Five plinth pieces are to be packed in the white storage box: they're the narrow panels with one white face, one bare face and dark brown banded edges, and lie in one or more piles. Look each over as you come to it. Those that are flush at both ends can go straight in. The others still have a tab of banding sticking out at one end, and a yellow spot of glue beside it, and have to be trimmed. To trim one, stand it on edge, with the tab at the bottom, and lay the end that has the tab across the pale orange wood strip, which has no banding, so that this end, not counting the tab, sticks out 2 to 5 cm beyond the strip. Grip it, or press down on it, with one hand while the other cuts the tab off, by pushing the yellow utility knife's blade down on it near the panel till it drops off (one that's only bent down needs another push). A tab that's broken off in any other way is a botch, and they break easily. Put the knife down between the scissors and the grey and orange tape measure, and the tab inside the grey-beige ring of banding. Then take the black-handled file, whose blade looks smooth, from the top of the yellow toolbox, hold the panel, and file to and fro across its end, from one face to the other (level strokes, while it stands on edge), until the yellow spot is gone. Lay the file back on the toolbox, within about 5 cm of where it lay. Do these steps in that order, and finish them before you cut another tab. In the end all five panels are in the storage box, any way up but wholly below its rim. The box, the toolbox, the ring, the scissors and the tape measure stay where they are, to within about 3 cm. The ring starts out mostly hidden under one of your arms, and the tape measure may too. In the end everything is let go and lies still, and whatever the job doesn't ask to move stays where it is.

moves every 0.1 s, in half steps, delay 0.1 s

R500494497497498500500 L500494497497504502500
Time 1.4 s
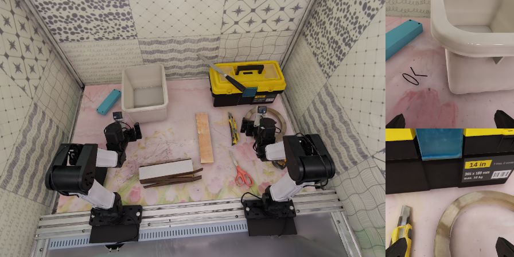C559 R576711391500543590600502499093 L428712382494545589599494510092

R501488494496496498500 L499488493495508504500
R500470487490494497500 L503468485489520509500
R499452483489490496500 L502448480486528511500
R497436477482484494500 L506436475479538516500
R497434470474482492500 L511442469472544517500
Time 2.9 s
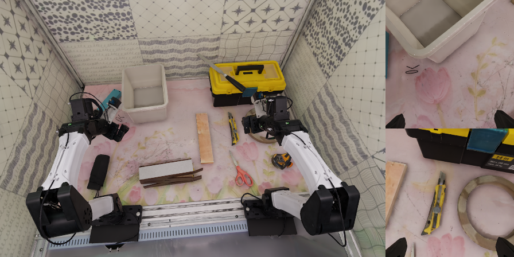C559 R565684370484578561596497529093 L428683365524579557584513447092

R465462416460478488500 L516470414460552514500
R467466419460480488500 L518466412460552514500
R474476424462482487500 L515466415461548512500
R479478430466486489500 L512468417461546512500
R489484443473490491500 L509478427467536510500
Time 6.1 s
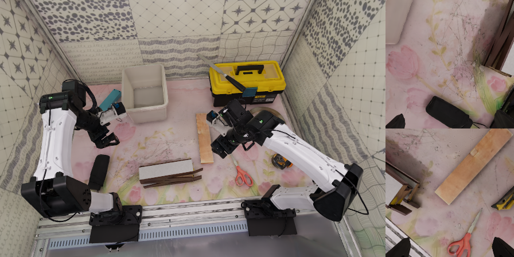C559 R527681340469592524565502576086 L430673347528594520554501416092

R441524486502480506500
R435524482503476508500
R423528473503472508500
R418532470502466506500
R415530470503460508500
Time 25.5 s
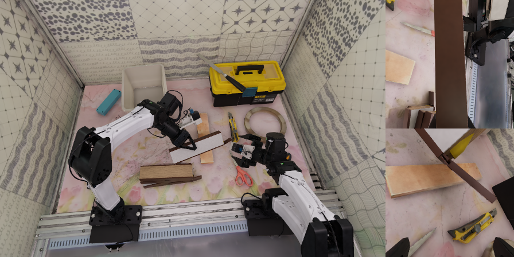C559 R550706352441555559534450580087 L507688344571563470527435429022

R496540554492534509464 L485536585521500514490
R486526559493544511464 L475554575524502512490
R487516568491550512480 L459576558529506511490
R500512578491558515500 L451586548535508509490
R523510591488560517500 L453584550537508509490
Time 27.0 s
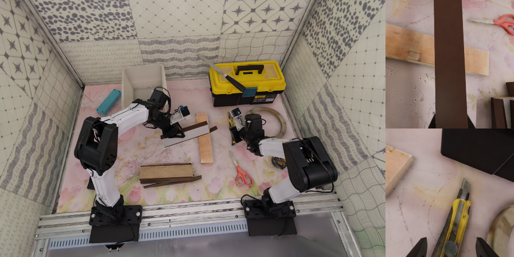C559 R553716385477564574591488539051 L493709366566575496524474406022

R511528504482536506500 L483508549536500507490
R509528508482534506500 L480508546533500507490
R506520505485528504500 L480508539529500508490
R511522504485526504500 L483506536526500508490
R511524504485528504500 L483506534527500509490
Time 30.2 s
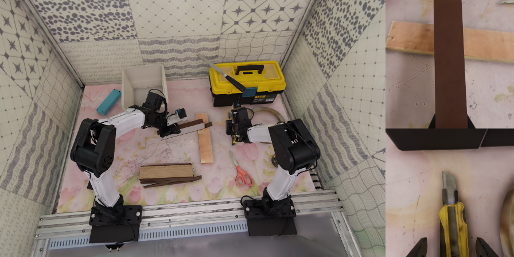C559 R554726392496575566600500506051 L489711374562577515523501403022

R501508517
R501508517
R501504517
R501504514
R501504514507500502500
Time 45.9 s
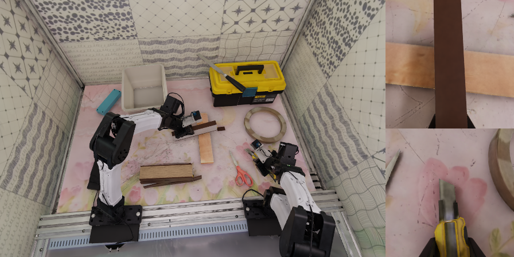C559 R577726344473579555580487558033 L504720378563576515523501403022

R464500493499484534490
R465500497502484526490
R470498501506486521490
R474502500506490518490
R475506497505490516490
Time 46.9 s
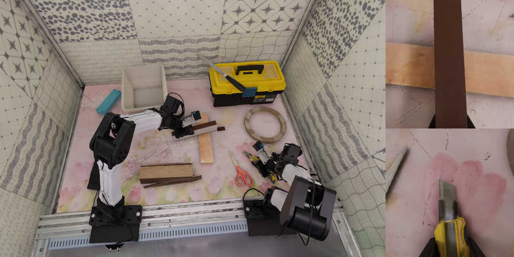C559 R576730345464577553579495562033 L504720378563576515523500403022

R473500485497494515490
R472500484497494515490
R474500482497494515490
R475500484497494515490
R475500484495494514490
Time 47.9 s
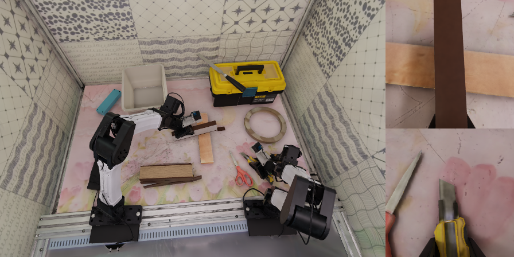C559 R573730343457575551577501564033 L504720378563576515523500403022

hold
hold
hold
R502500503500500500514
R501500502500500500513
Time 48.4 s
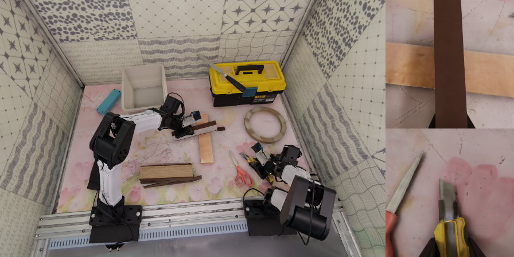C559 R572730343457574551577501564033 L504720378563576515523500403022

R501500502500500500512
hold
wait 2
R504492499
R506484498
R509464495
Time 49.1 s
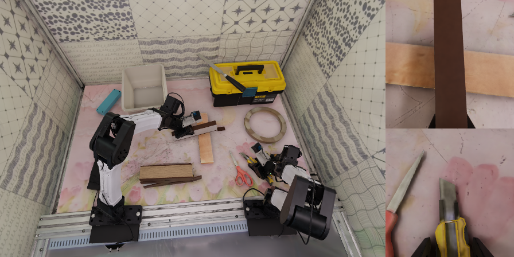C559 R573730342457575551577501564044 L504720378563576515523500403022

R509448493500502500500
R501446502494508502500
R490456503489516506500
R476476521480528510500
R472490539473542511500
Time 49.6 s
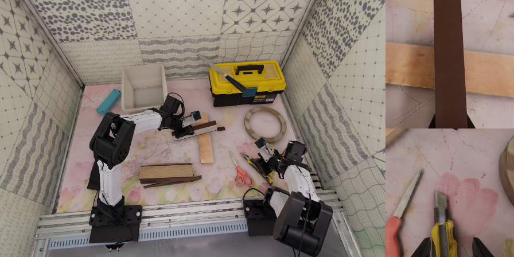C559 R572720345458573553578500562044 L504720378563576515523500403022

R476494560472554509500
R486492579475566507500
R491488593481572505500
R493486599484576502500
R492480603487576503500
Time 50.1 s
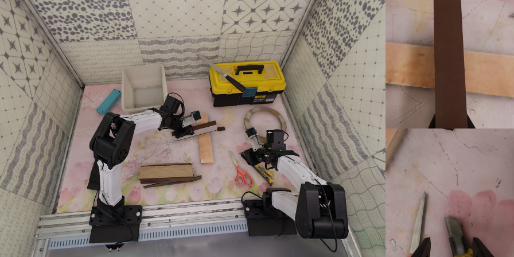C559 R563722353466583544590516540044 L504720378563577515523500403022

R490480601490574503500
R488482595490572503500
R488484588488570504500
R487486581485570504500
R488488573484568502500
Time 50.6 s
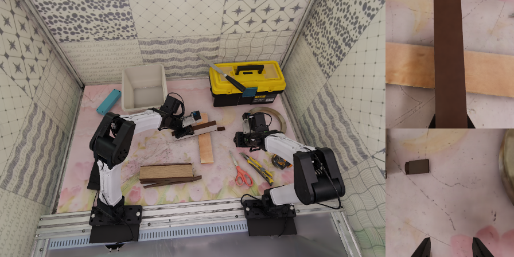C559 R557720370478587544597522504044 L504720378563577515523500403022

R490492559481566502500
R494496548478564502500
R498500540478564502500
R499500534477564500500
R498502527477562500500
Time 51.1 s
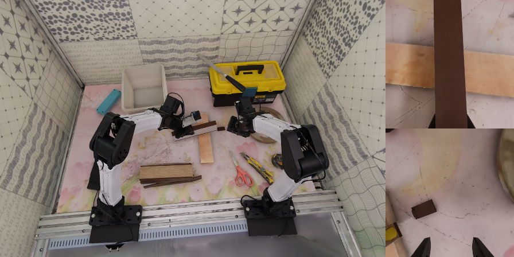C559 R552719382488592537591525468044 L504720378563577515523500403022

R498502524474562500500
R502502519474562500500
R504504515473560498500
R505508506475560497500
R504514502474558495500
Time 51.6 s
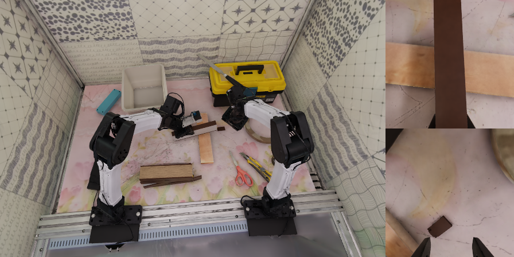C559 R548718389493596526574523437044 L504720378563577515523500403022

R504520495472558497500
R503524490474558495500
R506518488479544493500
R503518485481540495500
R500516487482536496500
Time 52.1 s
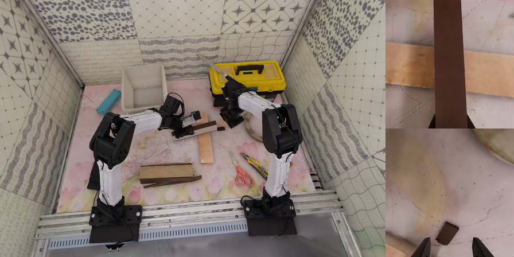C559 R547722389497599514552514416044 L504720378563577515523500403022

R498516491482536496500
R497518490481540495500
R499520488479542496500
R502514486484532495500
R505512486485526494500
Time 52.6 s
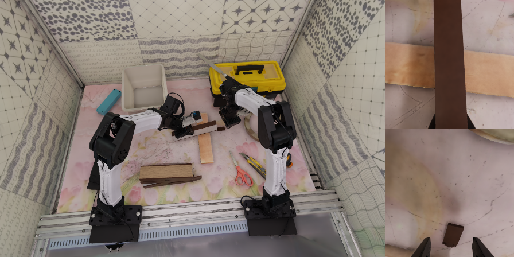C559 R545724390495600506533507406044 L504720378563577515523500403022

R507508487487522493500
R508508491489516493500
R510508490491512492500
R511508489493508491500
R513506490495506491500
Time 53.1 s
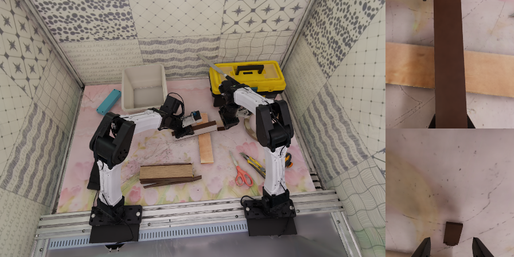C559 R544725389494600502526504403044 L504720378563577515523500403022

R512506493495504491500
R512506493495504491500
R512506493495502491500
R510504497498502491500
R509500498501500494500
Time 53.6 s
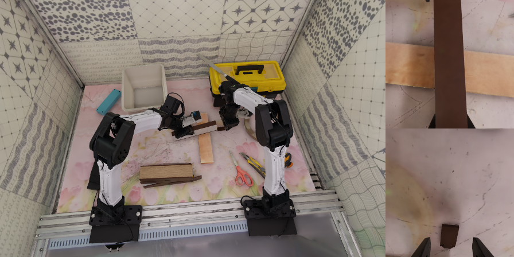C559 R545725388497600500524501403044 L504720378563577515523500403022

R504498502
hold
hold
hold
hold
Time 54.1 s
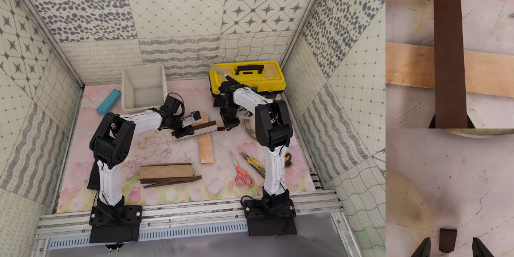C559 R546725388499600500524501403044 L504720378563577515523500403022

R492496499
R486494498
R483492498
R484498499
R490506500
R493514501
R494518502
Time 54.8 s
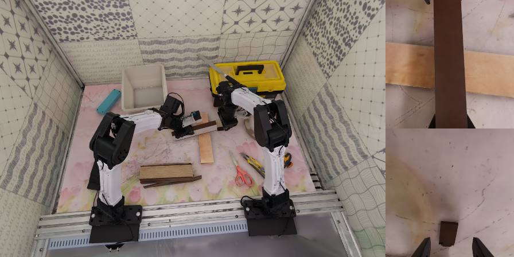C559 R543725388498600501525501403044 L504720378563577515523500403022

R494520502
R494524502
R494526502
R496528501
R497530500
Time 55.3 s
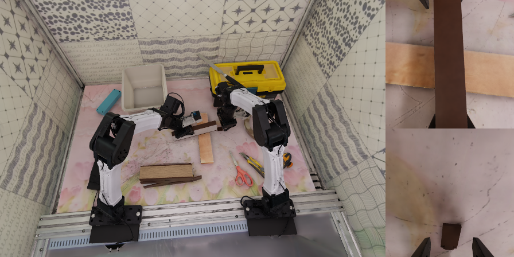C559 R543727389498600501525502403044 L504720378563577515523500403022

R499532498
R499532496
R499534496
R499534496
R499530496
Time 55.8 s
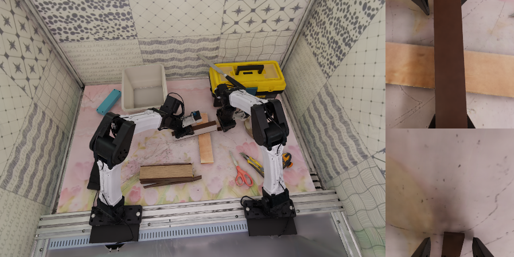C559 R542731389498600501525502403044 L504720378563577515523500403022

R499528496
R499526496
R500500500500500500500
R500500500
R500498500
hold
R500500503501500502460
R500500503501500502460
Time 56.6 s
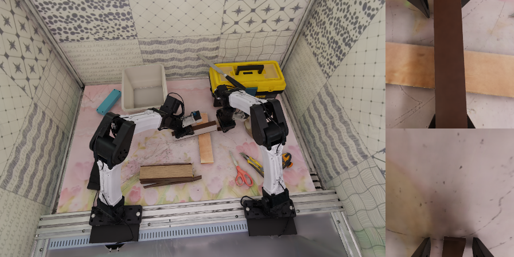C559 R542731389498600501525502403024 L504720378563577515523500403022

R498500501500500500477
R500500503500500500481
R500498503501500502481
R498500501500500500481
R502492499
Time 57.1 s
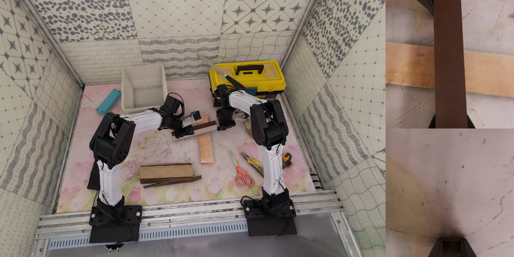C559 R542731390498600502525502403020 L504720378563577515523500403022

R502484496
R520466497500500497490
R537450499504500495490
R559438492505498491490
R576428484511496489490
R574436478510494490490
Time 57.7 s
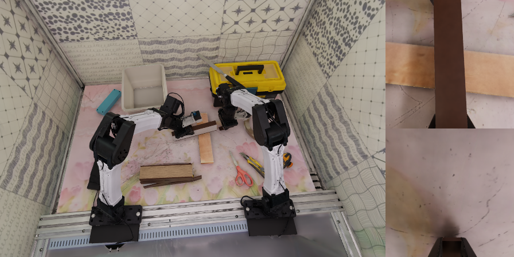C559 R547726389501600503525502403020 L504720378563577515523500403022

R577452465506490488490
R577464463505486486490
R579470459505486486490
R588470480506486488490
R592472504509484488490
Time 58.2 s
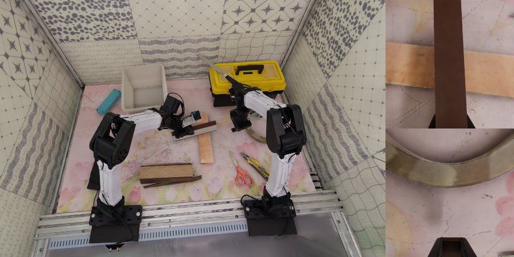C559 R562720381508600504530501405020 L504720378563577515523500403022

R595480517507484489490
R592484527506482488490
R585482538506480488490
R577480547507480489490
R571478556507478489490
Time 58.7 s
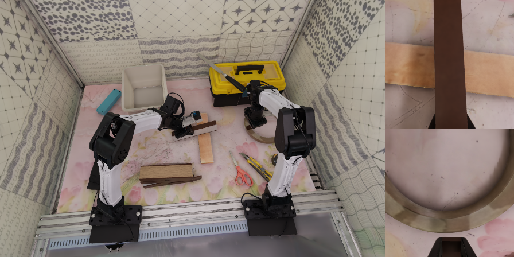C559 R579716387513599508536503407020 L504720378563577515523500403022

R570486554503478488490
R564502546499476486490
R558512539499476486490
R540530522499476486490
R527536515500478487490
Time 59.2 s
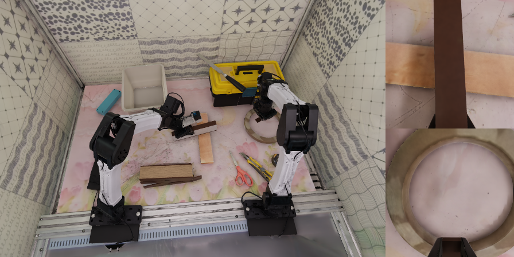C559 R590717395518598510547500412020 L504720378563577515523500403022

R515530513503482490490
R509532505503486490490
R505532504502488493490
R503532500502490493490
R502522503504492495490
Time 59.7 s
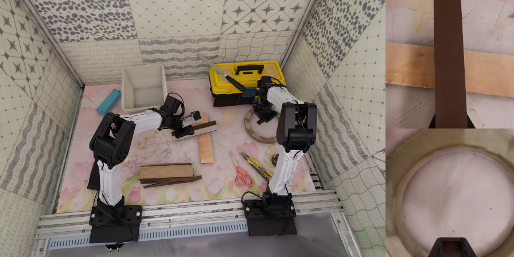C559 R591722395521597512554498416020 L504720378563577515523500403022

R502522506504494495490
R502522506502496496490
R501526504
R501524502
R500522500
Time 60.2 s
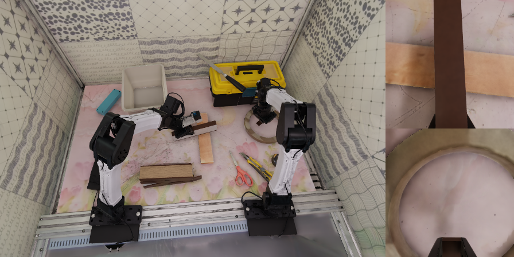C559 R591724395522597513555498416020 L504720378563577515523500403022

R500518500
R500516500
R500514500
R502514499
R502512499
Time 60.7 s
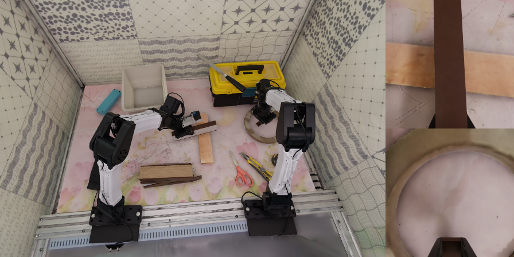C559 R591725396522597513555499416020 L504720378563577515523500403022

R500512500
R499510498
R500506500
hold
hold
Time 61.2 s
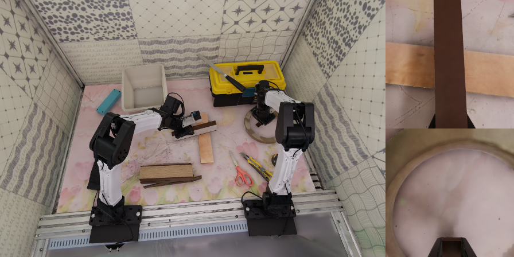C559 R591727396523596513556498417020 L504720378563577515523500403022

hold
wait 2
R502500499500500500517
R500500497500500500517
R502500499500500500515
hold
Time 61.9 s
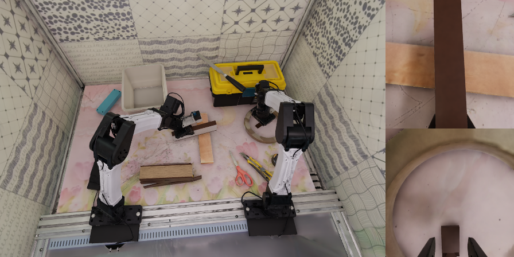C559 R591727395523596513556498417035 L504720378563577515523500403022

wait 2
R501480502
R500464500
R493426501502494499500
R484390502504490499500
R465368504509476495500
